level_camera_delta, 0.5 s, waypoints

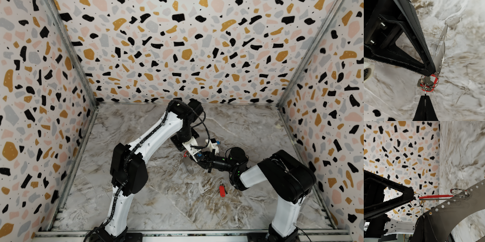R 66 742 416, -97 2 24, 1 100 -3, 2. L 40 716 447, 15 99 3, -82 14 -55, 2. Camera 875, 2 77 64, 100 -2 0

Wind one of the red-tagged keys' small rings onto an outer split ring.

R501495500501500500499 L500498499501500501498
